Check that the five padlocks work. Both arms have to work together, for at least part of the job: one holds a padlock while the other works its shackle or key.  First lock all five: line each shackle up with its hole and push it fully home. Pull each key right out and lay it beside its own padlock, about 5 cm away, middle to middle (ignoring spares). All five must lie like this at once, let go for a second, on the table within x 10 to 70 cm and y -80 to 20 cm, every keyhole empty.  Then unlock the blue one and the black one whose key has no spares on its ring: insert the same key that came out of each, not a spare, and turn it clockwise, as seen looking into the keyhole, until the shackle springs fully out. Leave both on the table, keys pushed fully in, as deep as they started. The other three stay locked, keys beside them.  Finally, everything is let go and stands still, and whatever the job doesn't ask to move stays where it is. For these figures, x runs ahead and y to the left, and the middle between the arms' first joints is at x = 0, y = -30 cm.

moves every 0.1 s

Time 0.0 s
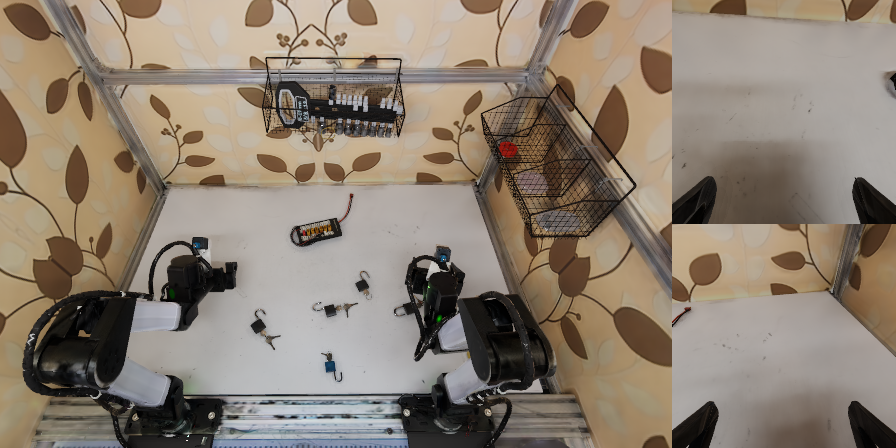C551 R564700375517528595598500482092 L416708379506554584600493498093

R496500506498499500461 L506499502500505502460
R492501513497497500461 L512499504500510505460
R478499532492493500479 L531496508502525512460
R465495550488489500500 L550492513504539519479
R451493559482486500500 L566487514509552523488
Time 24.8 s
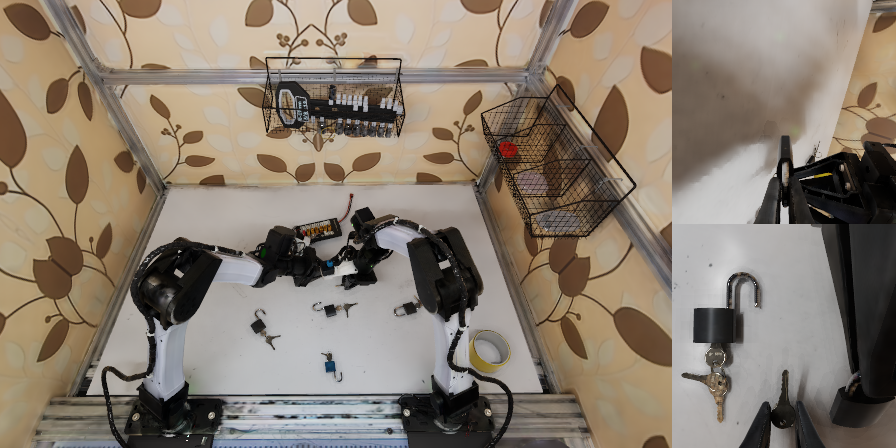C551 R504718367458590489471498596015 L496713377581554522551416520004

R498512498 L500511500
R501511498 L500510500
R502511498 L500506500
R502511498
R502511498
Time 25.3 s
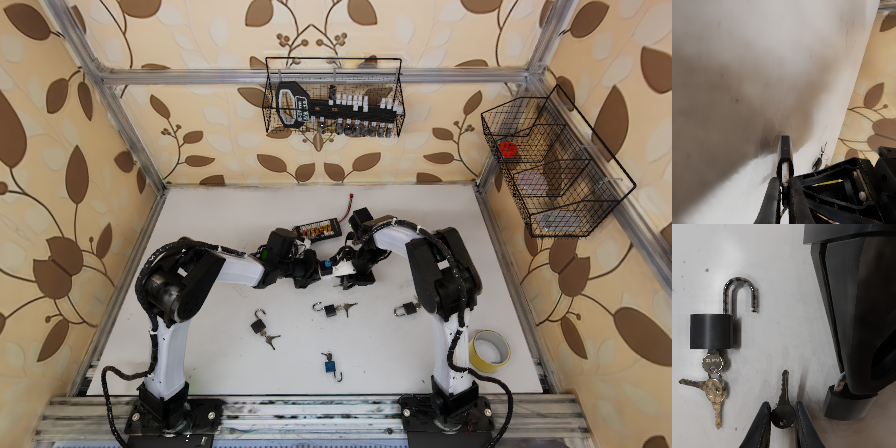C551 R504719367458590489472499596015 L495715377580556522553417520004

R502511498
R502510498
R502506498
R501503499
R501503498
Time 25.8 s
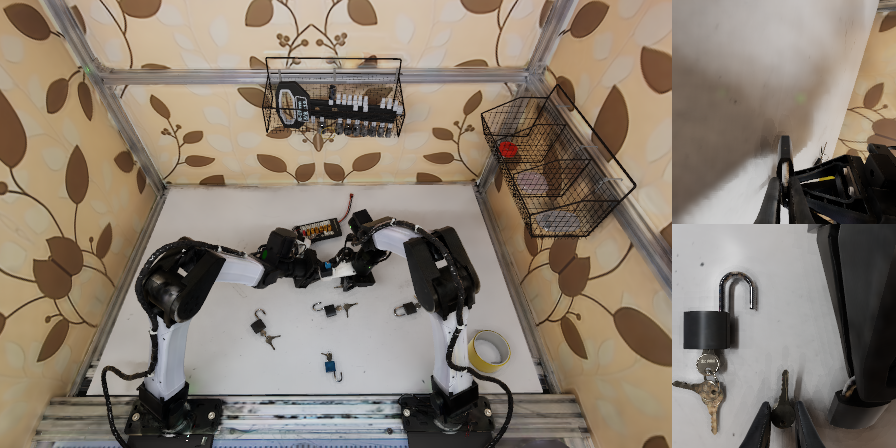C551 R504721367458590489472499596015 L495715377580556522553417519004

R501503498
R502503498
R502503498
R502503498
R502502498
R502502498
R502502498
R502502498
R501502498499500499525 L500500500499500500514
R501502499499500499525 L500500500499500500512
R501501499499500500520 L500500500499500500509
R500500500500500500500 L500500500500500500500
L500500500
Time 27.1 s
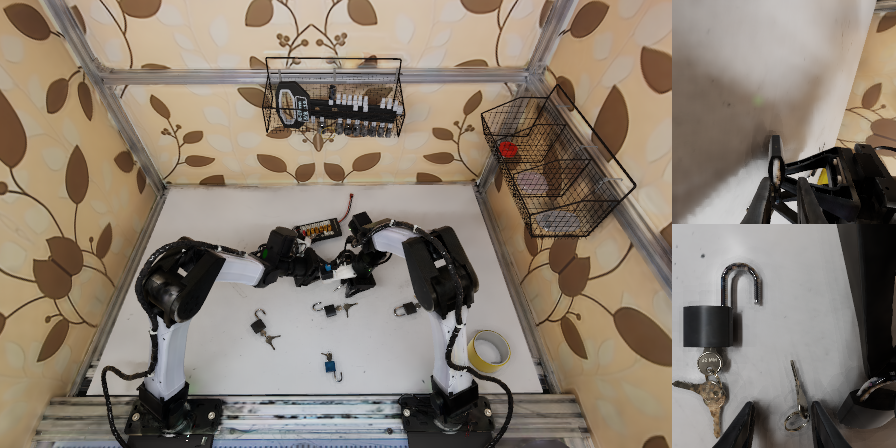C551 R505722366460591487472501596038 L496715378580555522552417519015

hold
hold
hold
hold
hold
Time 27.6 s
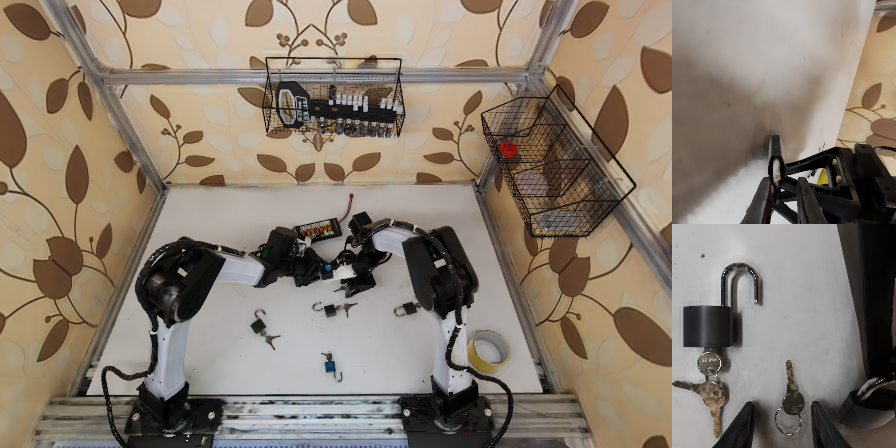C551 R505722366460591487472501596038 L496715378580555522552417519015

hold
hold
hold
hold
hold
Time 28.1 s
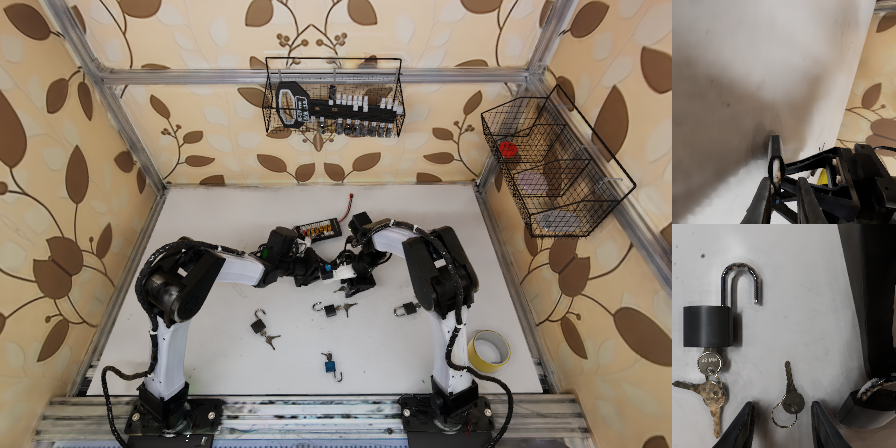C551 R505722366460591487472501596038 L496714378580555523552417519015

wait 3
R500498500 L499501499
R500497500 L498501499
R500489500 L494503498
R500482500 L490505497
R499466499 L483506495
R498450499 L478506491
R487437492503500502515 L472498491
R476428486506500505515 L471486492
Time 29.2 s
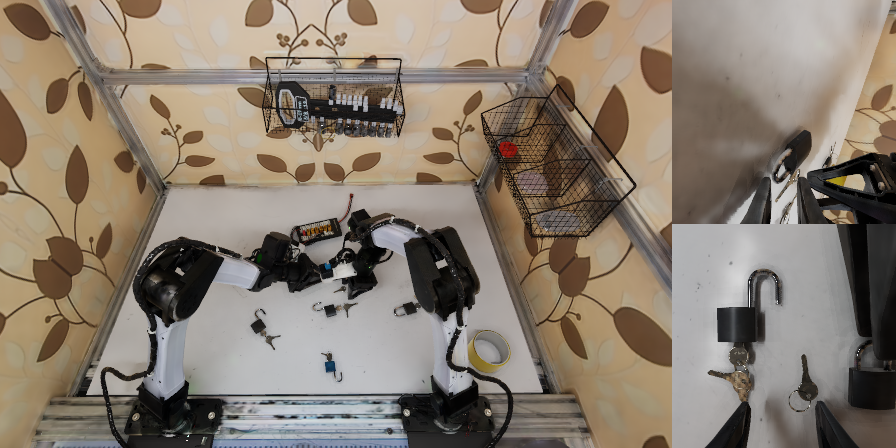C551 R505716362464592482472508596048 L490719376579558522554419522015

R468446473507501506509 L475464493503502497500
R465469465506502506500 L478452492503502497500
R474498472504503506500 L482445490501503499517
R481514487504504506500 L485446487499503500517
R485507507507504507500 L489459488497502501510
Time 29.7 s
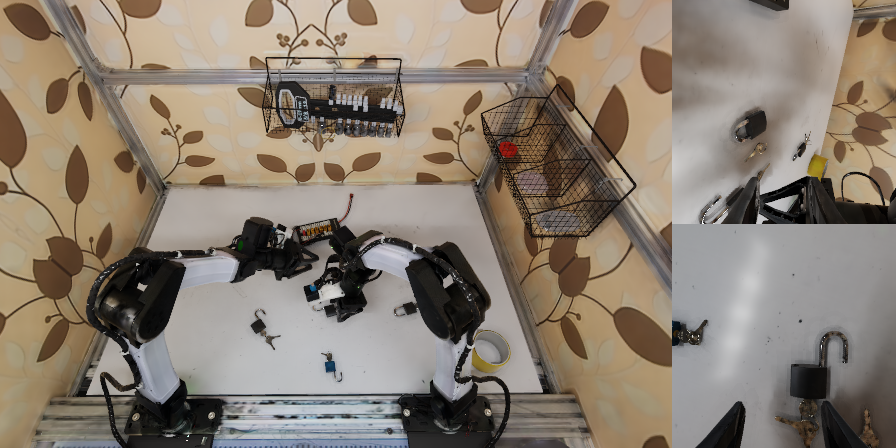C551 R498716346466592480470510595052 L484698376581554525551416516031

R486497516509504508500 L492470491496502501500
R486489518508502508500 L493486492496501501500
R488488515506502507500 L493496493496501501500
R489487512505501506500 L493498494497501501500
R490487511504501506500 L495496495
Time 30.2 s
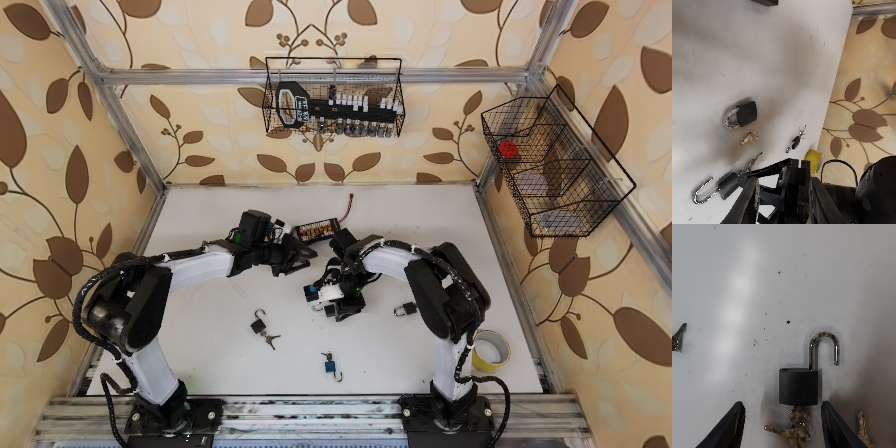C551 R497717348464592484472506596052 L483695374580556522553417519032

R490487510504501506500 L495494497
R490487510504501506500 L496493498
R491487509504501506500 L497493499
R492487508503500505500 L498494499
R493487506503500505500 L500497499
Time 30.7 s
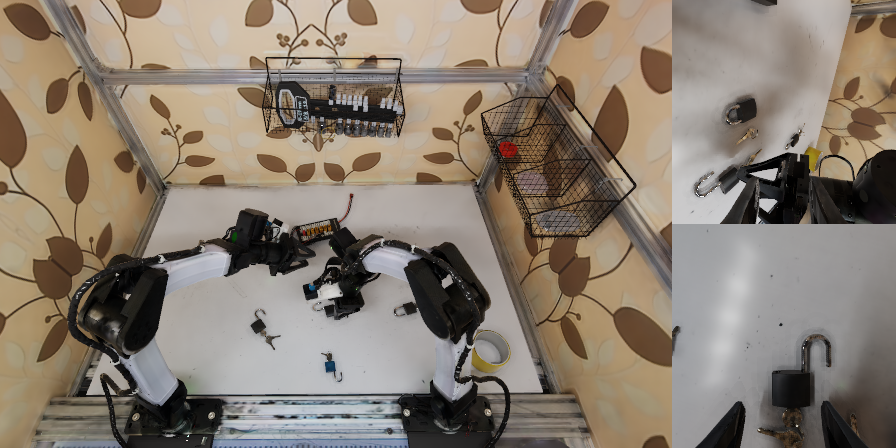C551 R496717349462592486473504596052 L482693374580556522552417519032

R494488505502500504500
R495491502502500503500
R497493501
R499496500
hold
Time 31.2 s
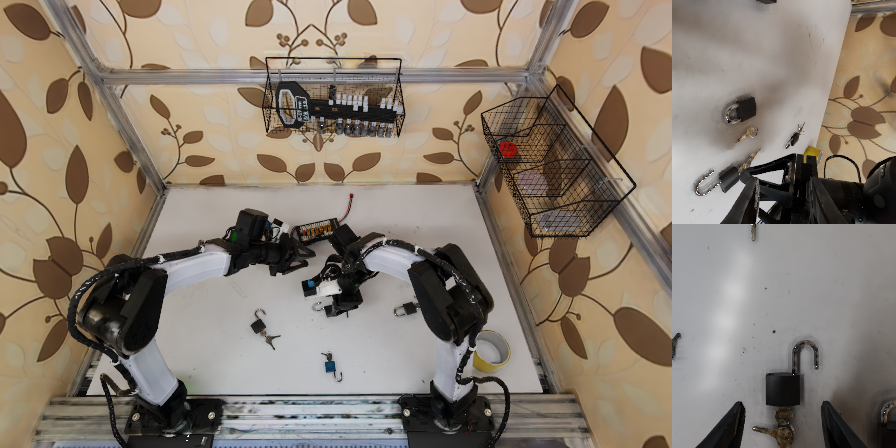C551 R495714350459590488473501596053 L482693374580555522552417519032

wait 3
R500503500
R500506500
R501515500
R501524500
R502528498
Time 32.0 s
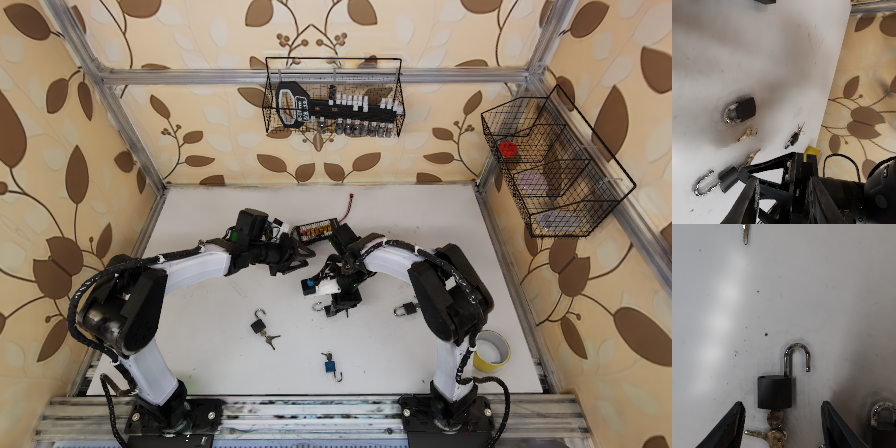C551 R494715352457590490473498596053 L482693374580555522552417518032

R504532495497499498500
R505529494496499497500
R505524493496499498500
R505519493497499498500
R505518492497499498500
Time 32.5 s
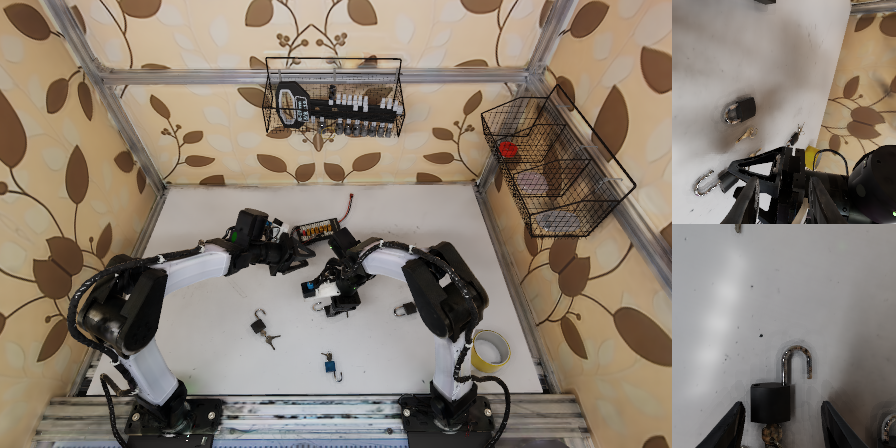C551 R493718352457590490473497596053 L482693374580555522552417518032

R506517492496499497500
R506517492496499497500
R506516492496499497500
R506515492496500497500
R504510495498500498460
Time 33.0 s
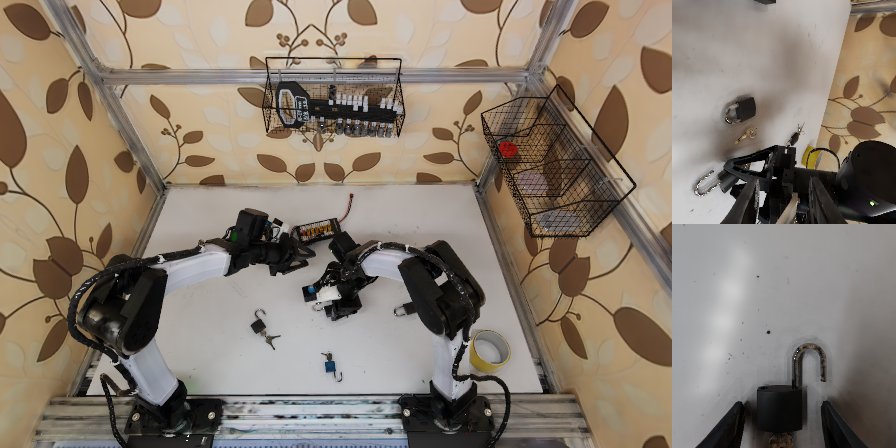C551 R495722350459590487473501596044 L482693374580555522552417518032

R502504498499500499460
R500500500500500500465
R501501500500500500471
R501501500500500500471
R501501500500500500471
R501496500
R501491500
R501476500 L500501499501501500500
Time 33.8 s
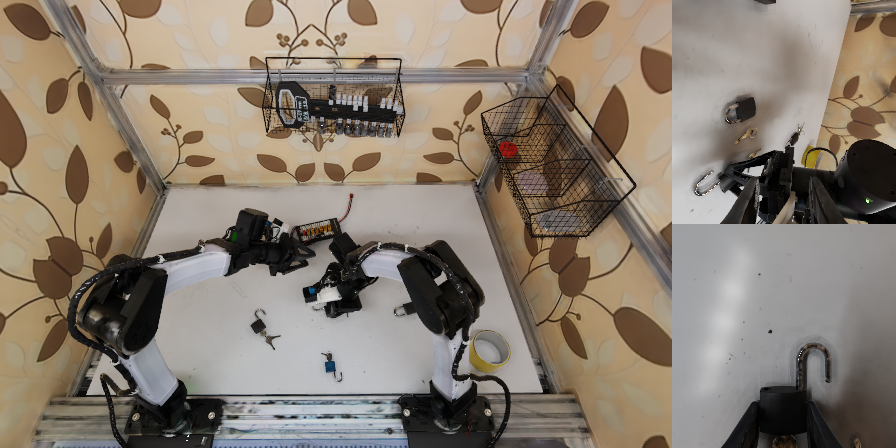C551 R495722350459590487473502596030 L482693374580555522552417518032

R500462500 L500501499502501500500
R503443500500500504490 L502501493515509503500
R505427502501501509490 L503501488527518505500
R516427496498503521490 L504502480542527509500
R525435486494504530490 L504502474552533511500
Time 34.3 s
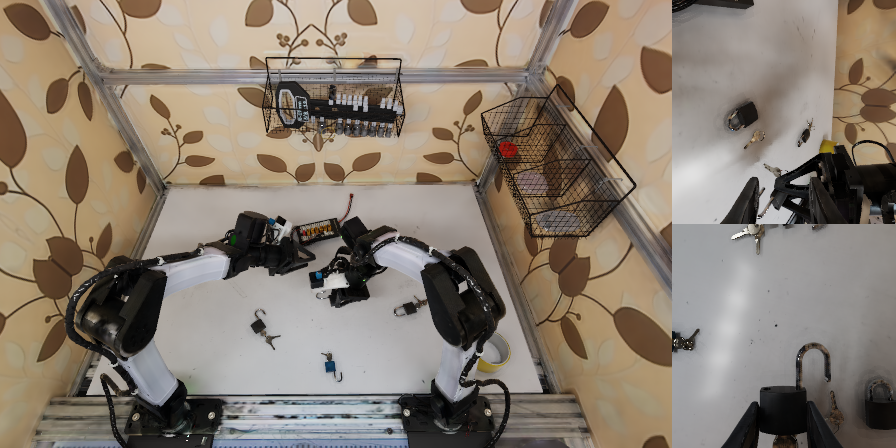C551 R500706351451586487477501597030 L483693371581554522557419490032

R526465479493504533490 L506500471559536511500
R519489475494502532490 L506499472563538511500
R504498481498499524490 L505499474565538511500
R493493493503497518490 L504500475566537511500
R488484504507497513490 L503500474567537511500
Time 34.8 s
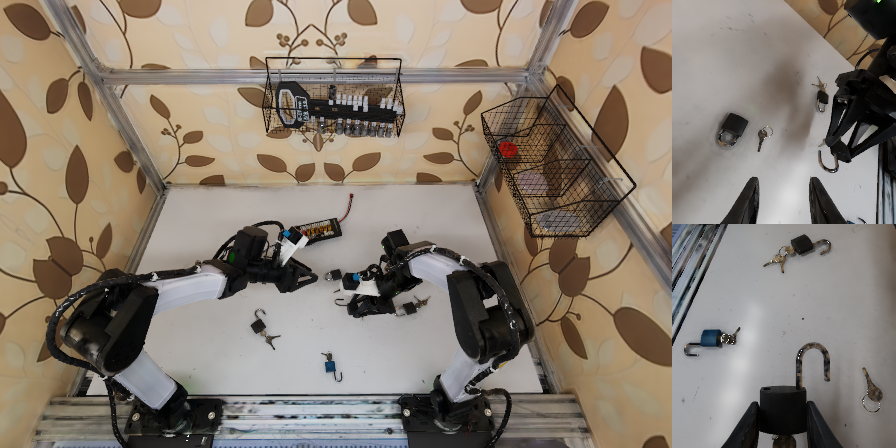C551 R509706344430570483482506598030 L485694360584550520543460419032

R490483505506497510490 L502500474568536511500
R493486502504498507490 L502500475569536510500
R494487500502498505490 L501501475569535510500
R495488500502499505490 L501502475568534509500
R495488500502499504490 L501503475568533509500
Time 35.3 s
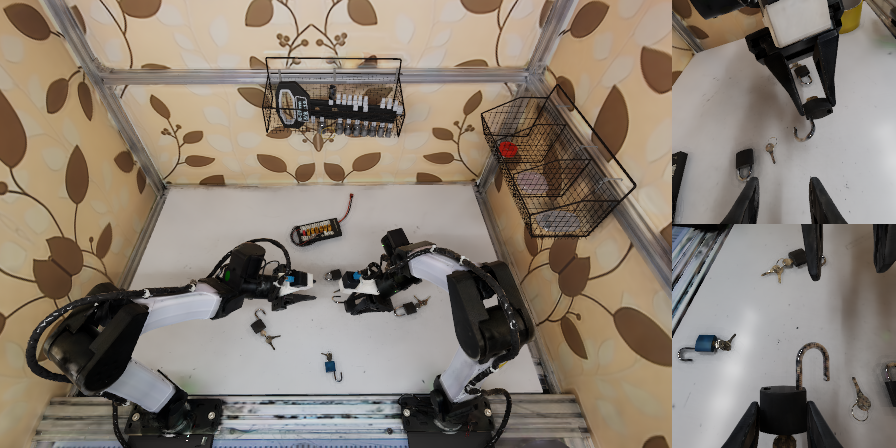C551 R508705344428567484481503598030 L486694349587545518501536407032

R496489501502499504490 L508505482556526507500
R497491501502499503490 L514508489544520505500
R498493501 L515508496528511503500
R499496501 L512512500515505503500
R499497502 L506512501507501502500
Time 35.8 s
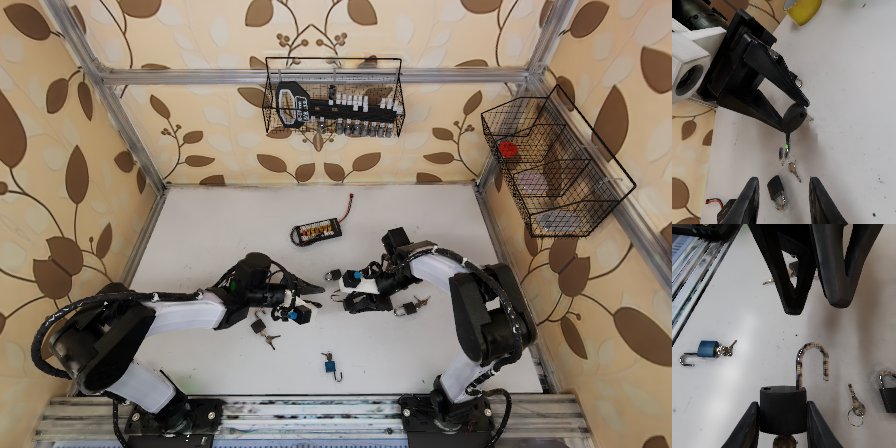C551 R507702344426565484480501598030 L490696346589542518480572433032

R500498502 L503509501503500502500
L501506501
L500506500
L500506500
L500506500
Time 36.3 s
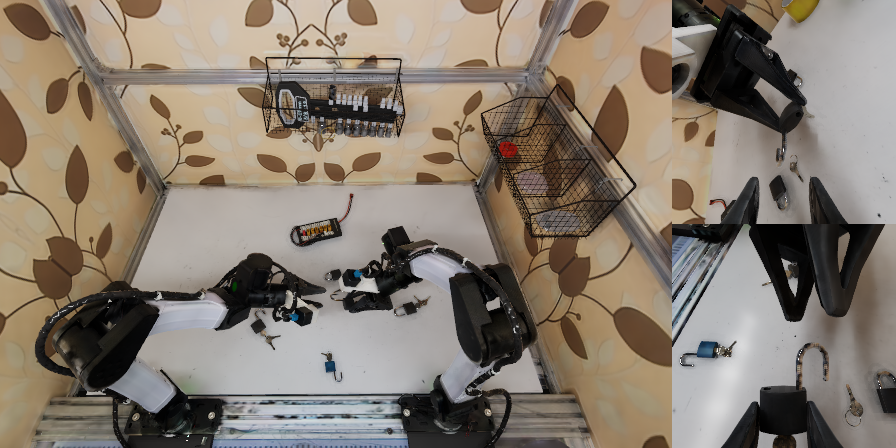C551 R507702345425565484480501598030 L491696346589542518479573435032

L500506499
L500504499
L500502499
L499502499
L499502499
L499502499
L499502499
L499502499
L499502499
L499502499
L500502499
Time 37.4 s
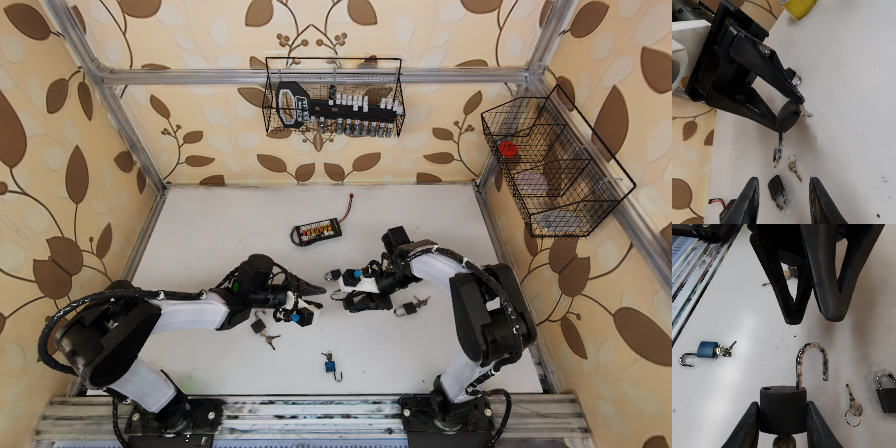C551 R507702345425565484480501598030 L491697346589543519479573435032

hold
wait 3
L504500500499499500500
L508501501
L516503503497498501500
L521502506496497501500
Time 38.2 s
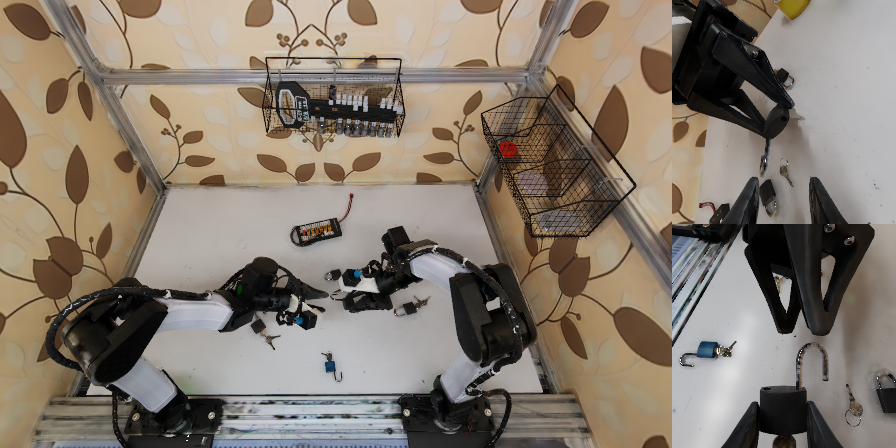C551 R507702345426565484480501598030 L493700345588545517477571433032

L520497509498496500500
L515492510499496499500
R496499498 L510491508
R495498497 L509490507
R495498497 L507491505
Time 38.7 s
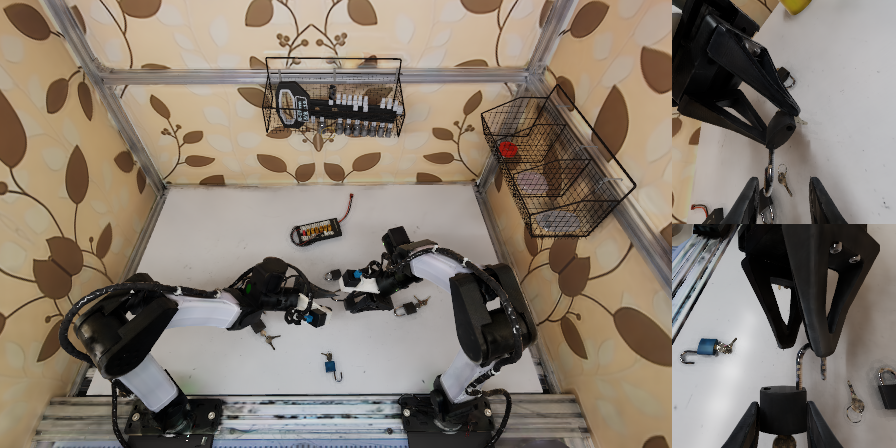C551 R507702344426566484480501598030 L496701346587547518478569431032

L505492505
L505491506
R501501501 L504491506
R502501501 L504492505501500499468
R502501501 L502496503501500499468
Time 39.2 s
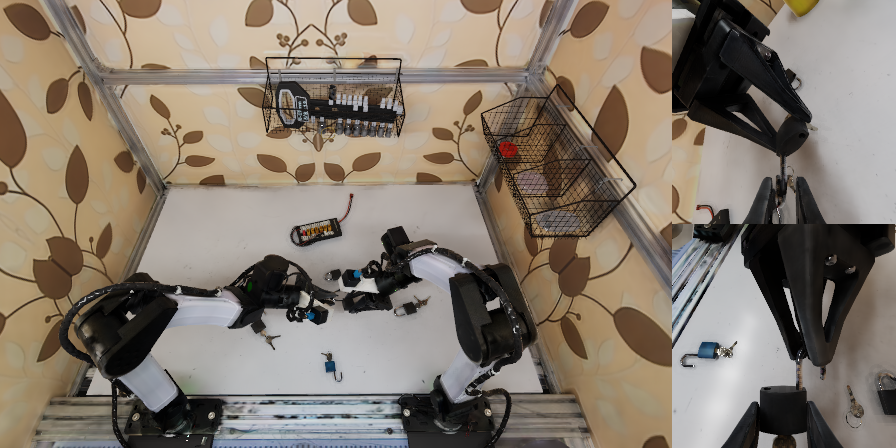C551 R506702344425565484479501598030 L498699347587545519479570431008

R502501500 L501499501500500500488
hold
hold
hold
L499500499493497499498
L497500498486493497498
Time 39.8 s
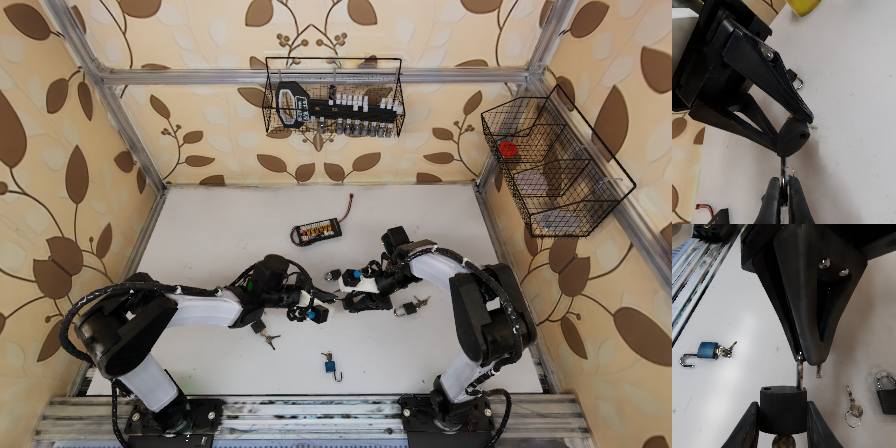C551 R507702345425565484479500598031 L498699347587545519480568429003

L497500497473487495498
L496501495463482493498
L496501494456479491498
R501502499 L496501493453477491498
R501502499 L497501493451476490498
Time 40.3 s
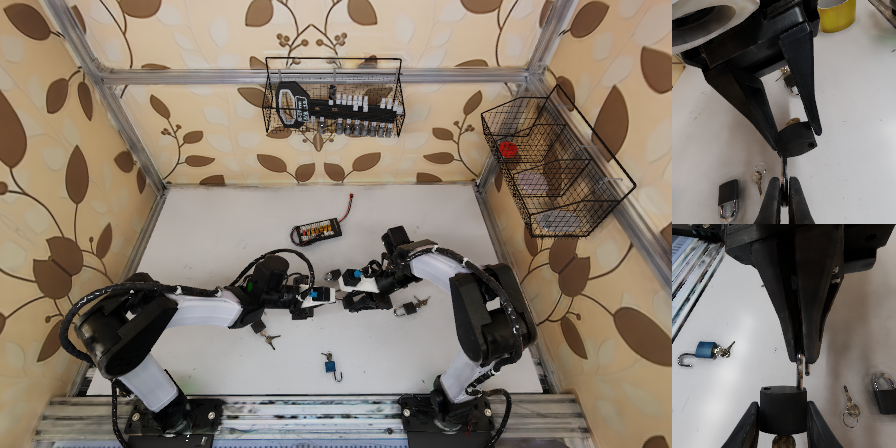C551 R507702345425564485479499598031 L498699346587546518504531405003

R501502499 L497501492451475490498
R501502499 L497500492450474490498
R501502499 L497499492450474491498
L497498493450474491498
L497498494451474491498
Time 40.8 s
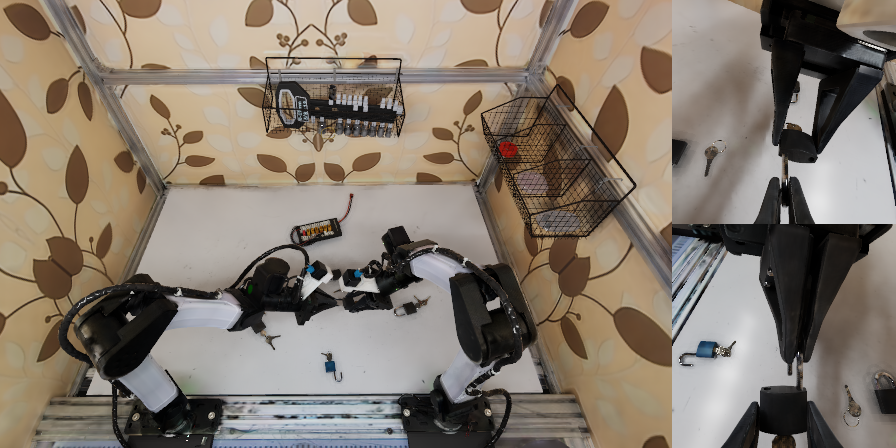C551 R507702345425565484479500598031 L498699345587546517533470411003

L498497494451474491498
L498497494451473491498
L498496495451473492498
L498496496451473492498
L498495496451474492498
